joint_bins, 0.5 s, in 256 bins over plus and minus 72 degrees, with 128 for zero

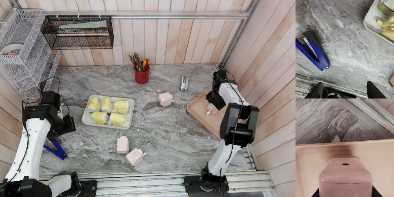R joints -12 109 82 -50 14 43, 389 -426 75, 17 -27 -95, -83 -56 1, 54. L joints 5 68 65 -76 -2 -15, 217 330 168, 17 6 -98, 34 -94 0, 66. Camera -125 -12 932, 55 -3 -83, -4 -100 1

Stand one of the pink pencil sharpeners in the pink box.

128 129 125 132 127 128 199 128 128 128 128 128 128 181
